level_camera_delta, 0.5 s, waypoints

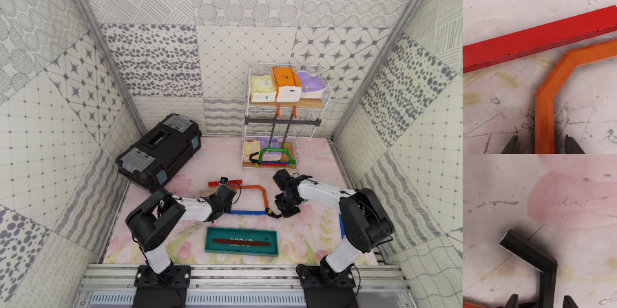R 242 861 366, -1 100 2, 39 2 -92, 37. L -33 871 430, 9 78 62, 98 3 -18, 38. Camera 894, 1 78 63, 100 -1 0

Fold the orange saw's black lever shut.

R502518496498500499501 L503507504501500499501
